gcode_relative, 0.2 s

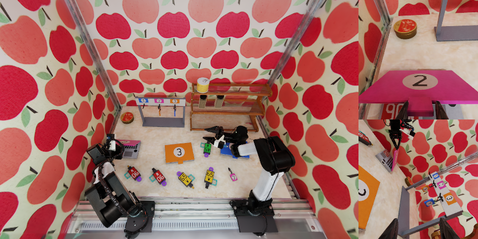R 344 -80 189, 17 98 4, 47 -12 88, 51. L 310 434 118, 86 -6 -51, -7 -100 0, 30. Camera -131 77 889, 64 0 -77, -1 -100 0

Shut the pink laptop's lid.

T1 G91 G1 X-10.8 Y9.5 Z-8.7 A0.7 B5.3 C-5.8 S51.7
T2 G91 G1 X-8.3 Y-0.3 Z-12.7 A0.2 B5.6 C-0.2 S26.6
